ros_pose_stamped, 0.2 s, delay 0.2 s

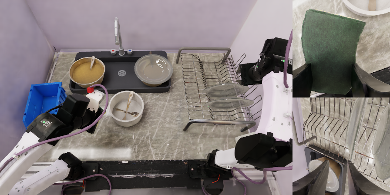R 322 -412 289, 49 -30 -82, -87 -7 -49, 32. L 177 219 189, 60 -17 -78, -43 -89 -13, 53. Camera -121 9 860, 51 -3 -86, -2 -100 2
right_pose: {position: {x: 0.3223, y: -0.4116, z: 0.2893}, orientation: {x: -0.669, y: 0.679, z: -0.293, w: 0.070}}
right_gripper: {position: 0.0318}
left_pose: {position: {x: 0.1769, y: 0.2191, z: 0.1893}, orientation: {x: 0.914, y: -0.231, z: 0.333, w: 0.012}}
left_gripper: {position: 0.0526}

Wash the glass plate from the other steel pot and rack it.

right_pose: {position: {x: 0.3060, y: -0.4032, z: 0.2849}, orientation: {x: -0.735, y: 0.610, z: -0.295, w: 0.005}}
right_gripper: {position: 0.0322}
left_pose: {position: {x: 0.1583, y: 0.1889, z: 0.1519}, orientation: {x: 0.922, y: -0.200, z: 0.327, w: 0.044}}
left_gripper: {position: 0.0301}
